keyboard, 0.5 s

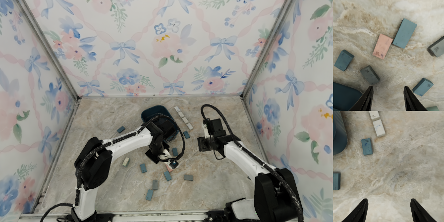R 201 806 445, -9 87 49, 99 1 17, 63. L -33 836 376, 10 100 -1, -67 6 -74, 42. Camera 907, 0 78 63, 100 0 0

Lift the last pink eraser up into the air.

R> d34 w5 e5 L> d29 f10 s1 i2 e12 j1 x1
